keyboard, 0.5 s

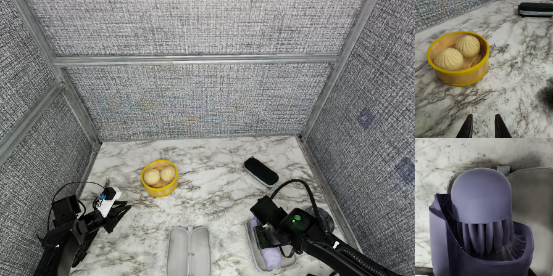R 207 760 250, -3 97 22, 99 0 16, 55. L -294 722 346, 59 45 67, 75 0 -66, 21. Camera 864, 0 72 69, 100 -1 0

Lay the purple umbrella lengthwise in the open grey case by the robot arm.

R> a5 f42 w5 x41
